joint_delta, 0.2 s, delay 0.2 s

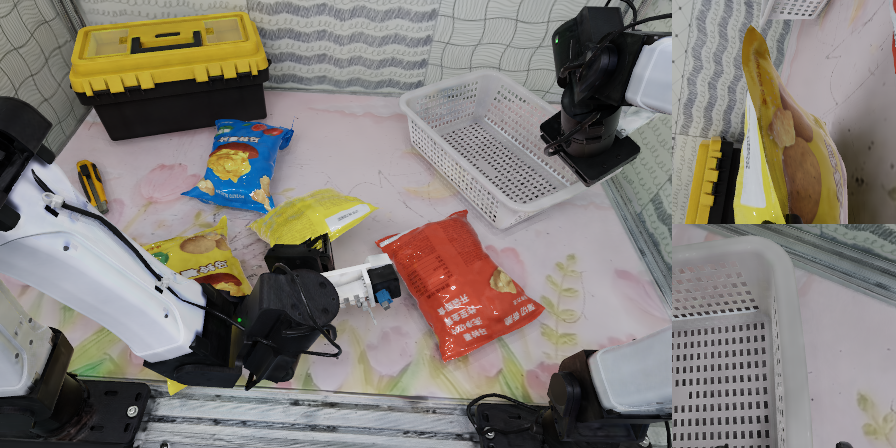R joints 1 81 63 -45 29 60, 335 -374 169, 39 -48 -79, -87 -47 -14, 46. L joints -82 98 30 46 -68 53, 200 0 126, 96 -21 -20, -24 -23 -94, 7. Camera -122 -27 556, 63 2 -77, 5 -100 2

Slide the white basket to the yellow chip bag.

R500500500500500500499 L501493494504508506496
